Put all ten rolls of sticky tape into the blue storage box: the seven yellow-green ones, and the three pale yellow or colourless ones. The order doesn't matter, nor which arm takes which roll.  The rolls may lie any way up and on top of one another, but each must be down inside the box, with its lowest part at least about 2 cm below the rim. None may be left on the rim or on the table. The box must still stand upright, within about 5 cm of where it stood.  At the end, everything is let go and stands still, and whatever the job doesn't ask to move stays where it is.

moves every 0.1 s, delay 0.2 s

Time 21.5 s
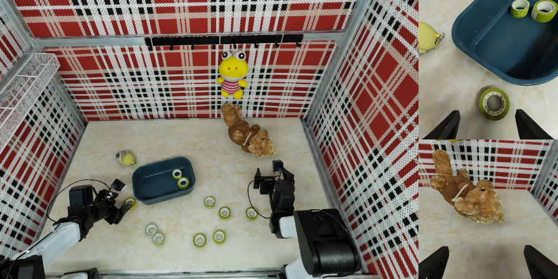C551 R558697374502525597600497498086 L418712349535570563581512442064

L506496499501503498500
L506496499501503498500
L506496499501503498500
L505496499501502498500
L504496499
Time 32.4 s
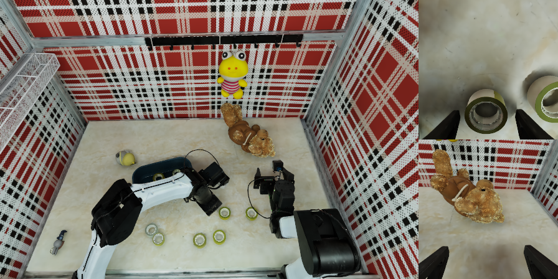C551 R558697374502525597600497498086 L498722350517597514564500423064

L503498504
L503498504
L503498504
L503498504
L502499503
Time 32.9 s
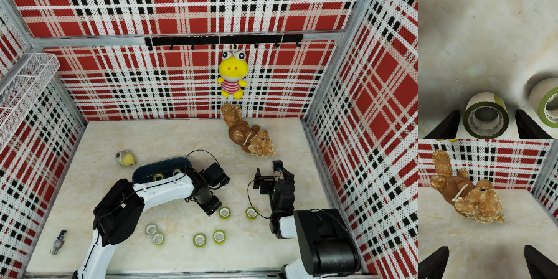C551 R558697374502525597600497498086 L499723350517598514564500423064

L501499502
hold
hold
hold
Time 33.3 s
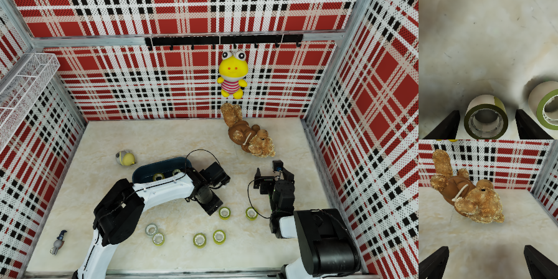C551 R558697374502525597600497498086 L499723351518597515564500423064

L500500501500500500463
L500501501500500500463
L500500500500500500480
L500499500500500500485
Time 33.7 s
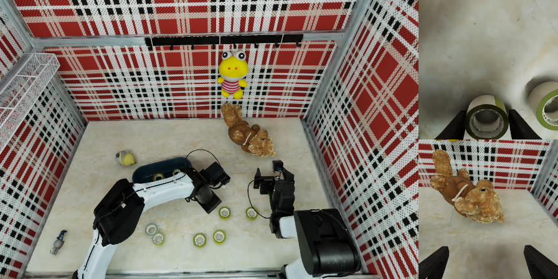C551 R558697374502525597600497498086 L499723351518597515564500423046

L500487500501500498485
L499476501503500496485
L495451502505496492490
L491427503507491488490
L474411506507482485490
L457410509506474485490
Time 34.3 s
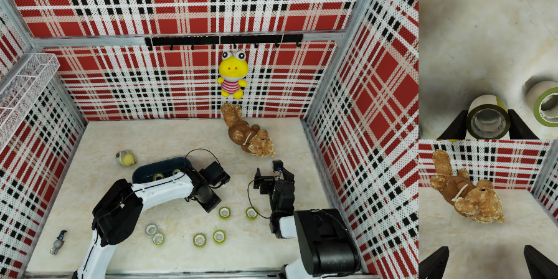C551 R558697374502525597600497498086 L500719351520596517565500424044

L433439512499465490490
L417468513493459495490
L408497512487456500490
L406511509484454502490
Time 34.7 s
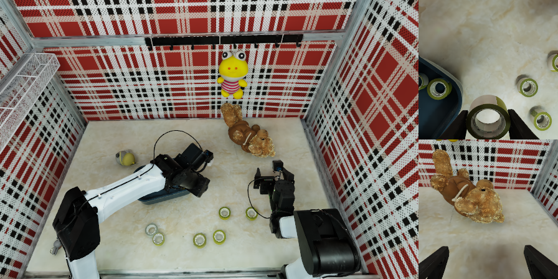C551 R558697374502525597600497498086 L488693356530591530582492443044

L412521506484457503490
L417526504484460504490
L436535500484470506490
L452545498483479508490
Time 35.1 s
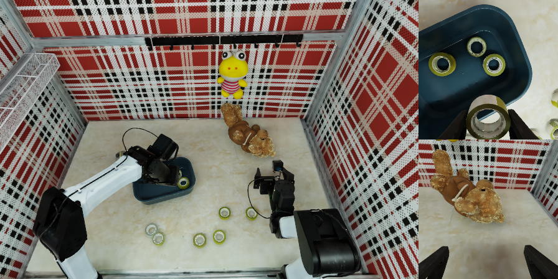C551 R558697374502525597600497498086 L460697363514595526599488488044

L472553493483489508490
L481553490483494508490
L488538490488497506490
L490527492491498505490
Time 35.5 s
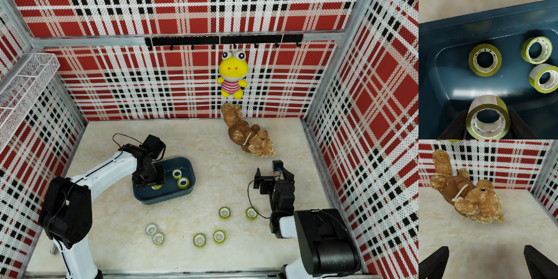C551 R558697374502525597600497498086 L446711365504599513599495511044

L492513495495499503490
L493506496497499502490
L494500498
L494499498
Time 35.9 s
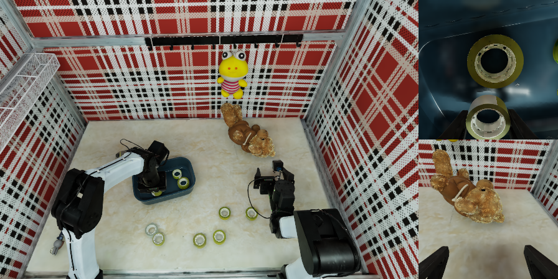C551 R558697374502525597600497498086 L445720363500600505599499513044

L494499498
L494499498
L495499498
L496499497
L498499497
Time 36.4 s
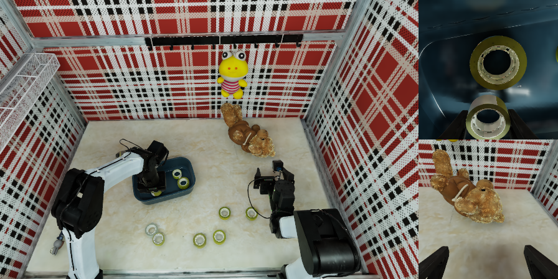C551 R558697374502525597600497498086 L445720364500600505599499513044

L498499497
L499499498
hold
hold
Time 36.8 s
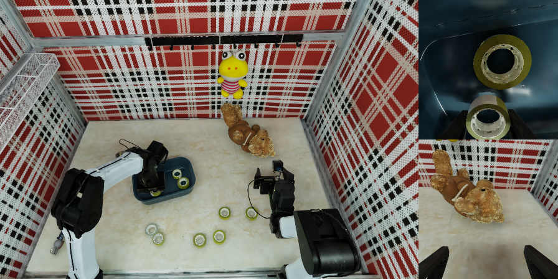C551 R558697374502525597600497498086 L444720363499600504599500514044

hold
hold
L500498500500500500522
L500497500500500500522
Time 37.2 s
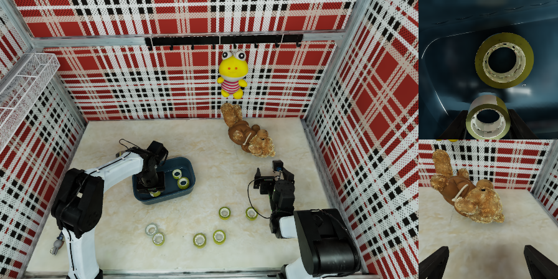C551 R558697374502525597600497498086 L444720363499600503599501514044

L501485499503500499516
L502474500507501497500
L506448496516507494500
L510428492525513490500
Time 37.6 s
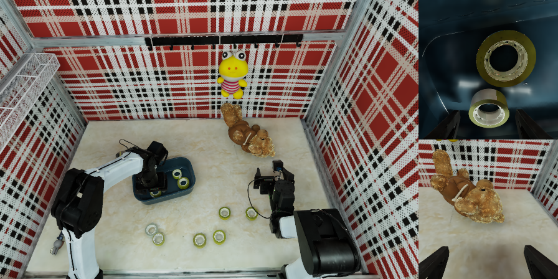C551 R558697374502525597600497498086 L444719362499600503599501514064

L523427478529525489500
L537436470531535490500
L553471458524545495500
L561499452518550499500
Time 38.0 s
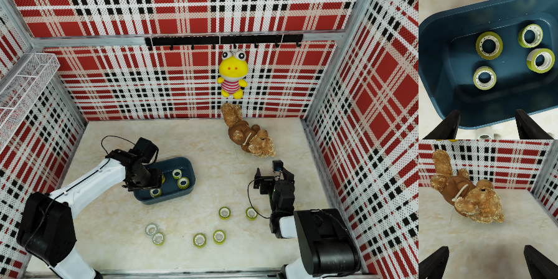C551 R558697374502525597600497498086 L445698357509596525600490501064

L565518449514552502500
L566523448514553502500
L567520449512549500500
L568518450509545499500
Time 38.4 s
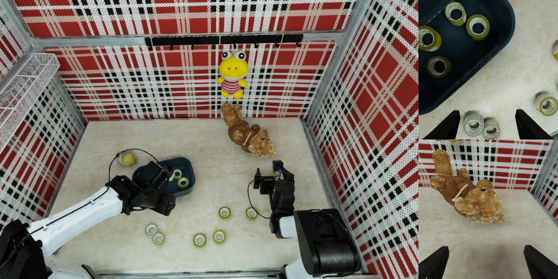C551 R558697374502525597600497498086 L463699338523593529587494451064

L562519456505536500500
L554526461501528502500
L539525473499519503500
L531517484499513501500
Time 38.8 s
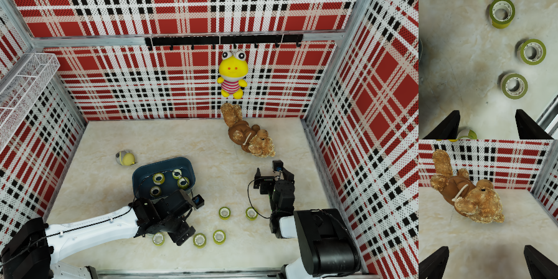C551 R558697374502525597600497498086 L481706321531593521557500418064

L523506495500508498500
L518501499500505496500
L514498500500503496500
L513498500501503496500
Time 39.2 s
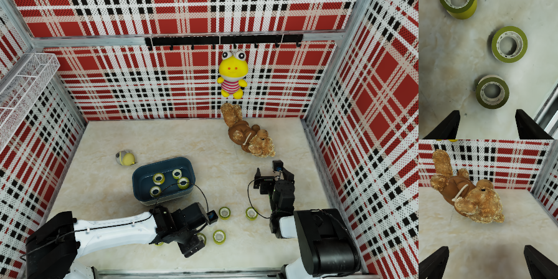C551 R558697374502525597600497498086 L487713315527595515547501412064

L512498499501503496500
L511499499500503496500
L510499499500503497500
L507499499
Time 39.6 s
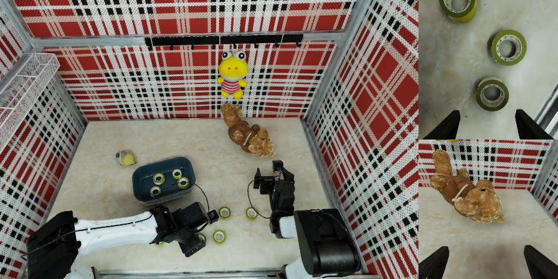C551 R558697374502525597600497498086 L487713315528595516546501411064

L505499499
L503499498
hold
hold
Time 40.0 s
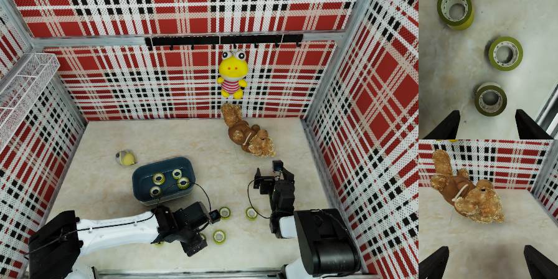C551 R558697374502525597600497498086 L489713315530594516545501411064

hold
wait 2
L500509500499500502500
L501518499498500505500
L501524499497500506500
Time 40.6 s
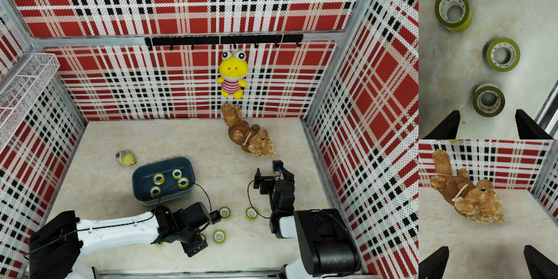C551 R558697374502525597600497498086 L490713315530594515544500410064

L501524499497500507500
L501518500498500505500
L502514501498500504500
L501508501
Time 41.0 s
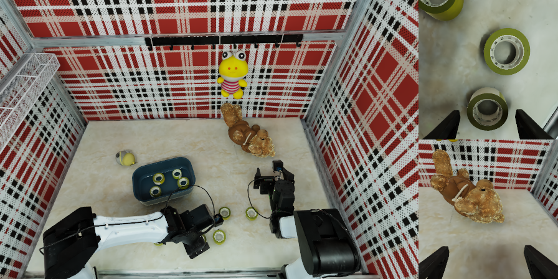C551 R558697374502525597600497498086 L490720315524596512544500410064

L500504500
L498501500
L498501500
L498501499
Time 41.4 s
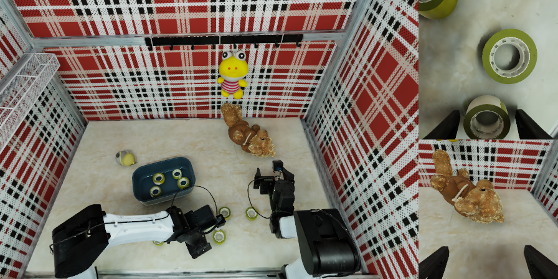C551 R558697374502525597600497498086 L491722315522597511544500410064

L498501500
L498501499
L498501499
L498501499
L498501499
L498501499
L498501500
L498501500
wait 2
L499501500500499500463
L499501500500499500463
